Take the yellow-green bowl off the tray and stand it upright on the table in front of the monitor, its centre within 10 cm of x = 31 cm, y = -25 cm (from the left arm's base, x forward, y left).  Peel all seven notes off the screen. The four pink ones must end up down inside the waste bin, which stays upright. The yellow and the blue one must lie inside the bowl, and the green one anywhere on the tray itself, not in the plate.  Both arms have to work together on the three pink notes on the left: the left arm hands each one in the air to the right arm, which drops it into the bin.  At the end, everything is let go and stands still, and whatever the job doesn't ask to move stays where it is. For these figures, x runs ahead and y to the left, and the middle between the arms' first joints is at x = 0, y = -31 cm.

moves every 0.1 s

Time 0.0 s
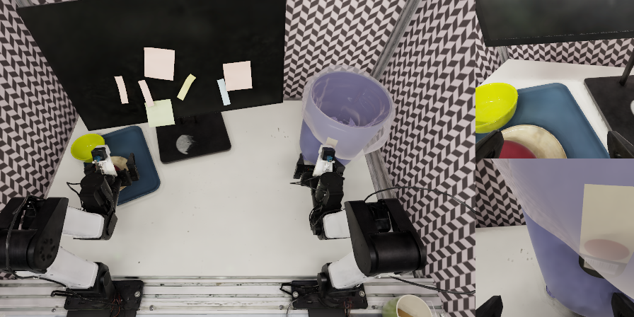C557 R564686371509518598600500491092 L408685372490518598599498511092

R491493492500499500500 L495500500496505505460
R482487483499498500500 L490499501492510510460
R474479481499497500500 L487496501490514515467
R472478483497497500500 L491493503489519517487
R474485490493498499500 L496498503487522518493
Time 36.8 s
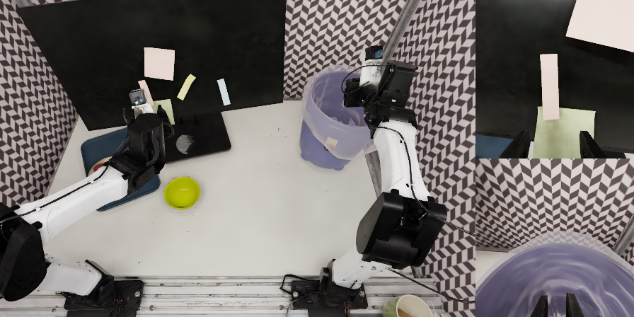C557 R581637401492540591600500509027 L443646385480518596597491522045

R511505503501503500530
R511504503501503500506
R509504503
R505503502
R502501501
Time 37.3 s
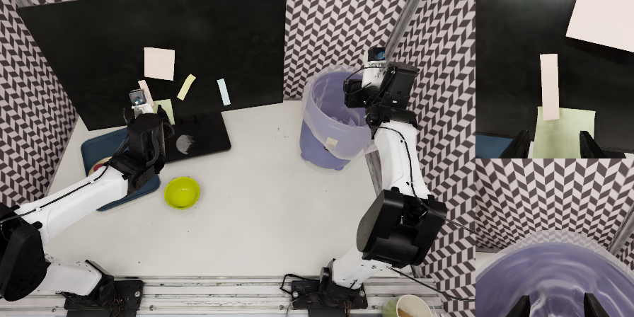C557 R584638401494539592600499507045 L443646385480518596597491522045

hold
hold
hold
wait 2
L498501506500498500500
L495502511500497500500
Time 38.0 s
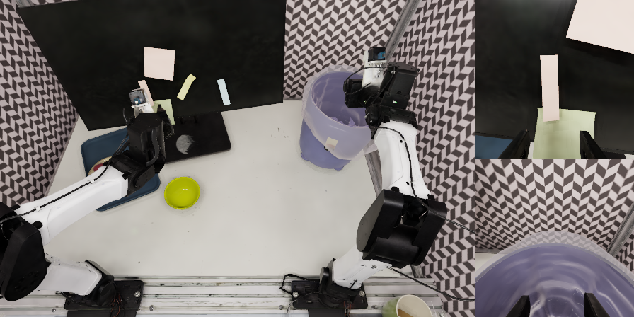C557 R584638401494539592600499507045 L442645386479518596597491523045

L494504515499496500500
L493505515499496501500
L495504514499497500500
L495504513499497500500
L496503512
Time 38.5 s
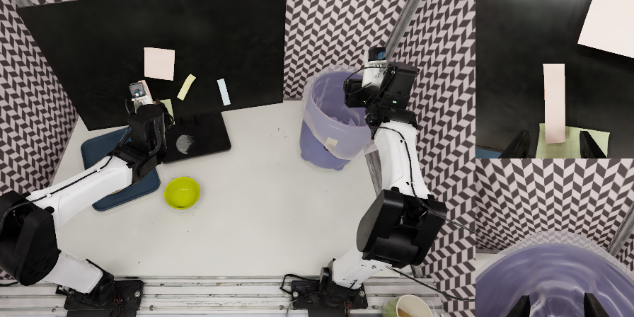C557 R584638401494539592600499506045 L440646392474519595596492528045

L497504511499498500500
L498505510
L499505509499498501500
L500505506
L500504503
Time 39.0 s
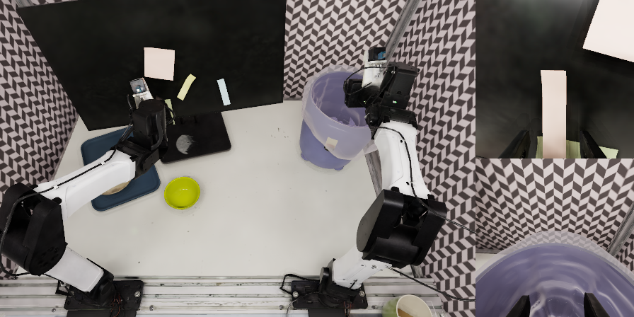C557 R584638401494539592600499506045 L439647395472519594595493530045

L499502501
hold
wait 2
L500502500500500500466
L500502500500500500466
L500501500500500500481
